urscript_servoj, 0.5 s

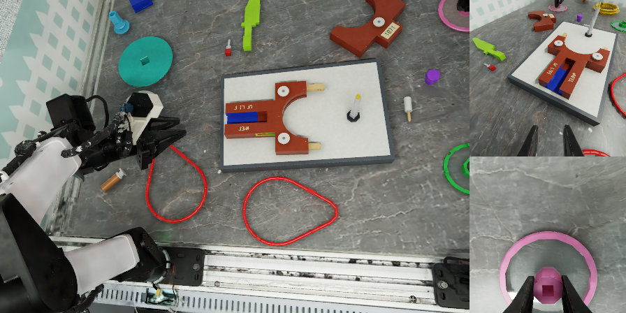R joints -3 144 122 -48 -4 -9, 565 -325 24, 34 4 -94, 11 -99 0, 28. L joints 24 76 33 -33 61 76, 255 259 109, 47 -75 -47, -85 -53 -1, 22. Camera -1 3 712, 31 21 -93, 7 -98 -20
servoj([-0.0536, 2.5128, 2.1317, -0.8414, -0.0716, -0.1636]) # right
rq_move(179) # right
servoj([0.4152, 1.3230, 0.5726, -0.5797, 1.0696, 1.3219]) # left
rq_move(195) # left

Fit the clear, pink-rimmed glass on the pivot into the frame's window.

servoj([-0.0351, 2.4208, 2.1252, -0.9371, -0.0728, -0.1738]) # right
rq_move(255) # right
rq_move(196) # left
